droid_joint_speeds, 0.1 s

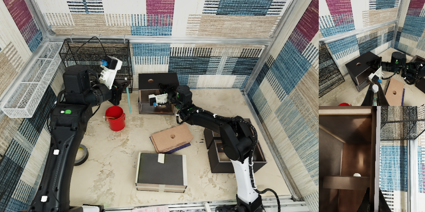R joints 29 125 92 30 -3 -90, 571 15 221, 85 52 -7, 7 2 100, 10. L joints -7 77 98 -37 36 11, 362 160 444, 69 -68 -24, -70 -71 0, 4. Camera -118 92 888, 64 -7 -77, -7 -100 3

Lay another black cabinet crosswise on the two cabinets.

[-0.01, -0.46, 0.16, -1.04, -0.09, 0.13, 1.00, 0.00, 0.00, 0.00, 0.00, 0.00, 0.00, 1.00]
